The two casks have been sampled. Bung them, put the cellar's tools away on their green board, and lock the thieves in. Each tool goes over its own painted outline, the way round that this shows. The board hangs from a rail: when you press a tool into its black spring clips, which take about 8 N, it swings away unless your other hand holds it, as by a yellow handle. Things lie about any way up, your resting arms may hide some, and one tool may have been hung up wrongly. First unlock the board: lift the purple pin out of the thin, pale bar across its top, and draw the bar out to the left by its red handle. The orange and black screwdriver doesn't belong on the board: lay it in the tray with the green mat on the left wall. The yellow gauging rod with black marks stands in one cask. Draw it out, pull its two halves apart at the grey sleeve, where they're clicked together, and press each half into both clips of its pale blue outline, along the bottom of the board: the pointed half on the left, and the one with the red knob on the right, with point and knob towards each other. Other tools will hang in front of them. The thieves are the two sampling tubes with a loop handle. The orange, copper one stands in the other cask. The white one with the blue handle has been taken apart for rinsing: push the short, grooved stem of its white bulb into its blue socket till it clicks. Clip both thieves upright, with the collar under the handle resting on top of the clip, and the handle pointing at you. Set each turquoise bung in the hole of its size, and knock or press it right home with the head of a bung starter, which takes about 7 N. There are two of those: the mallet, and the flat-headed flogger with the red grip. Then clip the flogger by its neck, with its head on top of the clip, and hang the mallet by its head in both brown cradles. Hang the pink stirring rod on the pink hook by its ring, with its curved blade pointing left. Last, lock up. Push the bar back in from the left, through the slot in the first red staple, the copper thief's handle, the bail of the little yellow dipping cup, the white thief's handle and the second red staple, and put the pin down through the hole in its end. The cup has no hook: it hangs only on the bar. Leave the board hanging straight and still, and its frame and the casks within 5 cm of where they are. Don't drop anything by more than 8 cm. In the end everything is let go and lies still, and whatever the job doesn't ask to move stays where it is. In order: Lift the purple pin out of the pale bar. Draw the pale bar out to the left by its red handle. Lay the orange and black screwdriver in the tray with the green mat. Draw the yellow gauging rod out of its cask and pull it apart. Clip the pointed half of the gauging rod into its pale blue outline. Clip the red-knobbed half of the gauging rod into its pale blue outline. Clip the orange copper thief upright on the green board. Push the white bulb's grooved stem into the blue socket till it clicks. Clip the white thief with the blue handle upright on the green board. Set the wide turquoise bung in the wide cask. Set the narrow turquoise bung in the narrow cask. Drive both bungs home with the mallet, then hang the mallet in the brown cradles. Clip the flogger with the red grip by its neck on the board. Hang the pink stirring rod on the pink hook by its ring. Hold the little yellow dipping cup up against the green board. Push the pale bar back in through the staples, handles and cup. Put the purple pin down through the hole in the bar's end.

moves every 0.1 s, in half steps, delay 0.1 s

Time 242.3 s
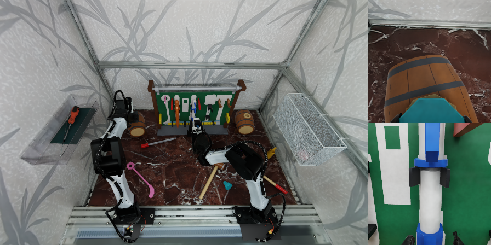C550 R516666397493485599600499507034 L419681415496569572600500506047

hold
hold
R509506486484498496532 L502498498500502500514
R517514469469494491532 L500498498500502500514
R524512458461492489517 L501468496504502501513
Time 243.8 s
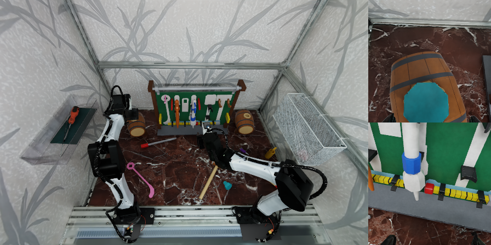C550 R529670375485538591598491520065 L420672411498572569600498505060

R541554417448490484500 L494454499509498504500
R538542423456492486500 L494454501511498505500
R541524417456492488500 L494458501509498504500
R542514413453492489500 L494468501507498504500
R532506429463492492500 L493484503
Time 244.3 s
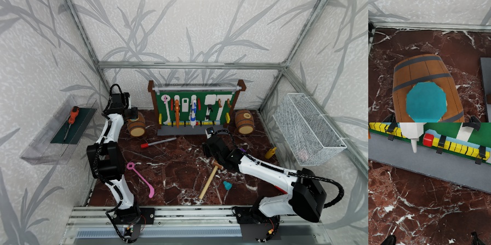C550 R537678361486564576595488528065 L420666410497569572600499505060

R533502427463492494500 L496502499
R538510423459492491500 L496510499
R537510426461494491500 L496510499
R541508421459494491500 L498508500
R544508414457494490500 L498508500
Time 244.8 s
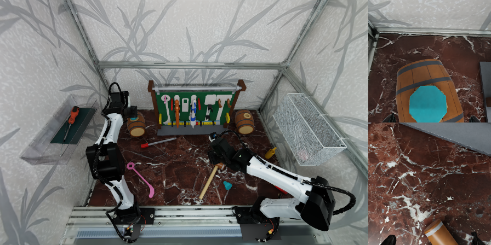C550 R542679351486577562593489535065 L420665410497569572600500505060

R542506425461494491500 L498508500
R547508420458494488500 L498508500
R550510415454494487500 L500508500
R543508428461496489500 L500508500
R546510422458494488500 L500508500
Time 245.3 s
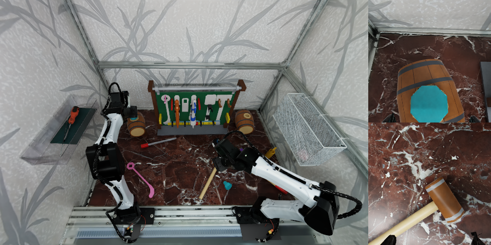C550 R548682338489590542591492541065 L420665410496569572600500505060

R550514417452492485500 L500508500
R552520413444490483500 L500508500
R551522411441488480500 L500508500
R542532421439488480500 L500508500
R534534430439486480500 L500506500
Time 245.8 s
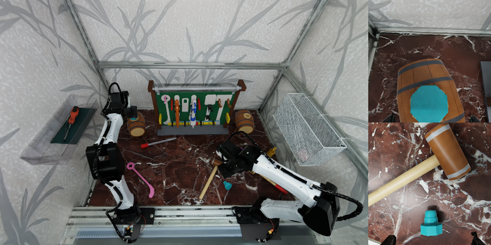C550 R556687327496598517589496546065 L420665410496569572600500505060

R527522447452490485500 L500504502
R520516455465492490500
R517510463477494495500
R518514465480496496500
R521518464479498493500
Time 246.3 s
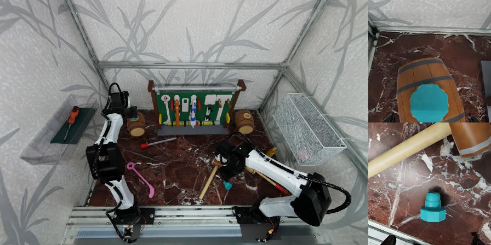C550 R558692323501600499586499550065 L420665410496569572600500505060

R523522464479500491500
R520522468481500492500
R520522468481500492500
R520520468481500492500
R519514470483500494500
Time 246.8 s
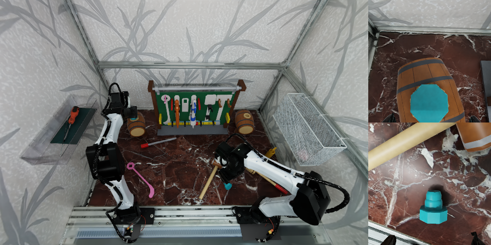C550 R559696321503600496586500551065 L420665410496569572600500505060

R519508471485500495500
R516504473485500495500
R516504473485500495500
R516502473485500495500
R516502473485500495500
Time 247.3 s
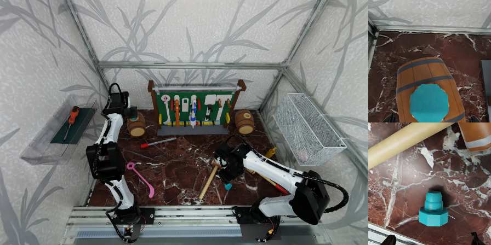C550 R559697321503600495586500551065 L420666410496570572600500505060

R518502473485500493500
R516502477487500493500
R512502482491500496500
R507500489
R503500497
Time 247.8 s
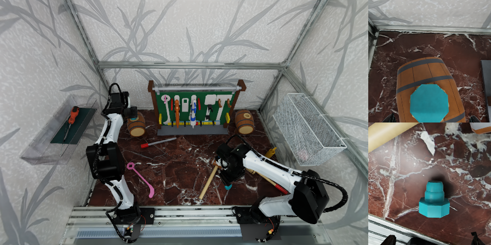C550 R561698318505599488586501551065 L420666410496570572600500505060

hold
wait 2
R500518500501502496500
R502538498499502494500
R502554498500502492500
R500556502501502494500
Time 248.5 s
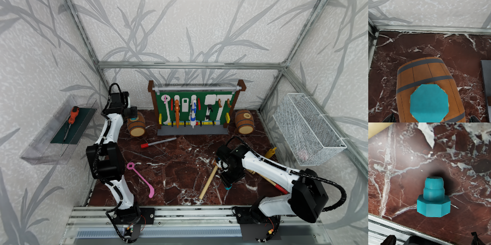C550 R563702316509598484586501551065 L420666410496570572600500505060

R493542511507504497500
R491534512508502500495
R491530512510502502495
R494528509508500500500
R496526507508500500500
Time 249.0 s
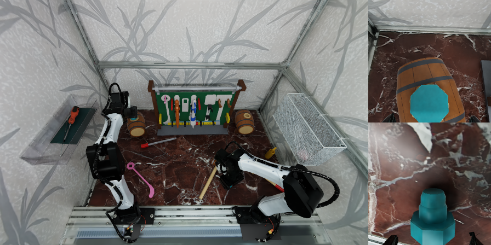C550 R563709315509598483587500550062 L420666410496569572600500505060

R493518511508500500500
R494516509506500499500
R496518509506500499500
R497522505506500499500
R499520506506500499500
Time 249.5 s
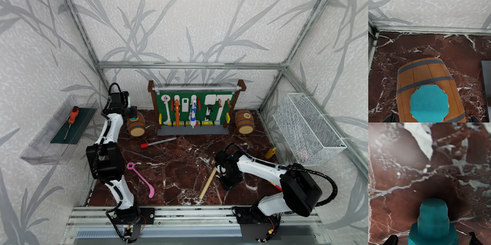C550 R563712315509598484587500550062 L420666410496569572600500505060

R496512507506500499493
R493506511506500499493
R496504509506500499500
R496504507
R496504507
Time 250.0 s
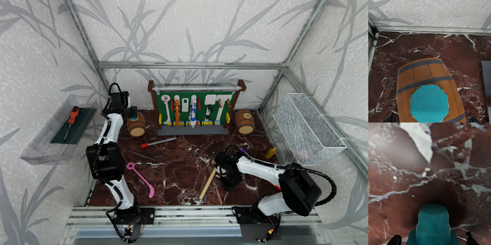C550 R563713315508598484587501550056 L420666410496569572600500505060

R499502506
R499502504503502497460
R502502502502502498460
R500502502500500498464
R500502502500500500464
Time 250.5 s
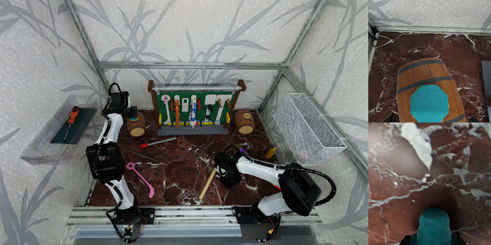C550 R562714316509599486587499550037 L420666410496569572600500505060

R500502500500500500464
R500502500
R500500502
R500500502
R500502502
R499456504503500503490
R496410507507500506490
R498388510507494506490
R500386510507486504490
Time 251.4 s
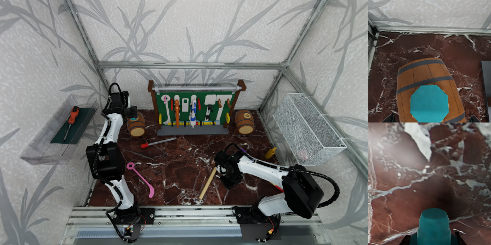C550 R562708316507599489587499550037 L420666410496569572600500505060

R519424523497472495490
R534452539489460487490
R537466564490454490490
R533470579495452493490
R527470580500452498490
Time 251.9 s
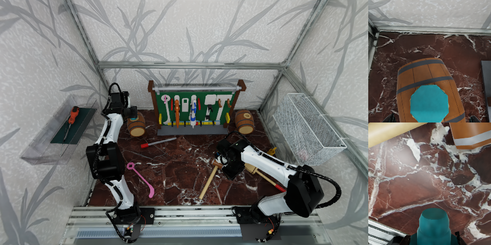C550 R564697325511599489579498562037 L420666410496569572600500505060

R522472583504452501490
R517478586505454503490
R516482592507456504490
R509484576507464504490
R510486580509464504490
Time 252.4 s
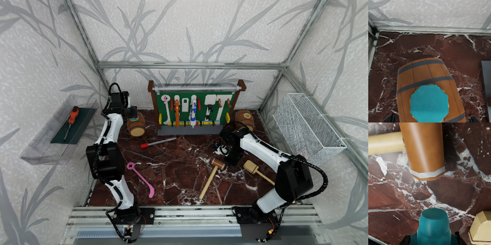C550 R568694342513599494561497579037 L420666410496569572600500505060

R511486587511462505490
R516486600513460505490
R511486578514468503490
R518490576510464502490
R525494578506460501490
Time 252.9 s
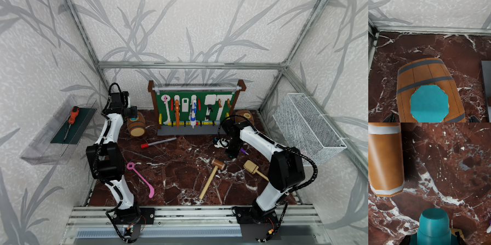C550 R570695354512599499547495588037 L420666410496569572600500505060

R530496583506462501490
R533508581506460501490
R530518575504458501490
R524534547500462500490
R519544523496470499490
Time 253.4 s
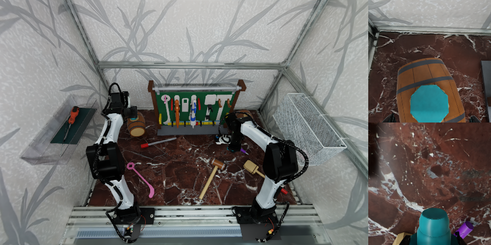C550 R575699366511599501528496596037 L420666410496569572600500505060

R514544503494478501490
R512538494494484501490
R511536498496490501490
R507530504500494502490
R507526506
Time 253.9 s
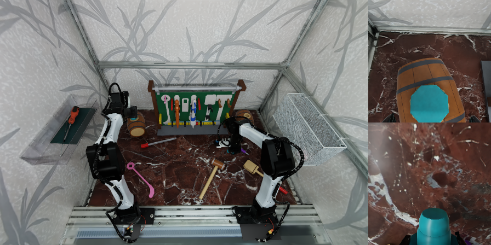C550 R577707366512599498517500598037 L420666410496569572600500505060

R507524506
R507516506
R507514506
R505516505
R505520503
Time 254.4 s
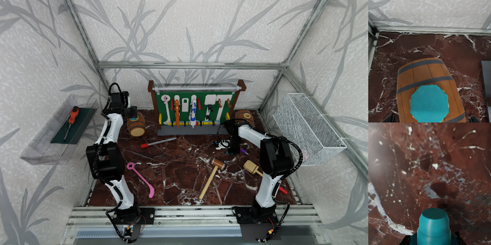C550 R577711366512599500517499599037 L420666410496569572600500505060

R506520501
R506514501
R506506501
R505502503500498502516
R506502501498498502516
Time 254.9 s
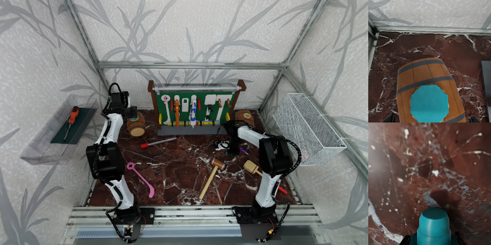C550 R577713367512599500517498599038 L420666410496569572600500505060

R506502501498498502514
R506500499
R506500501
R504498501
hold
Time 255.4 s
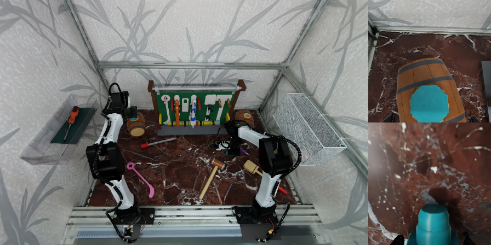C550 R578714367512599499516499599051 L420666410496569572600500505060

hold
hold
hold
R498452502504500501500
R497408503506500501500
R495386503508500502500
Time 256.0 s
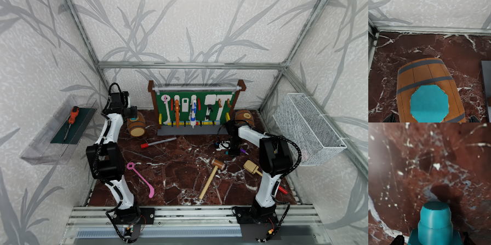C550 R578712366512599498516500599051 L420666410496569572600500505060

R494378499508500502500
R496402489506514501515
R496428483503528503515
R496450481503542505508
R495456485507550506500
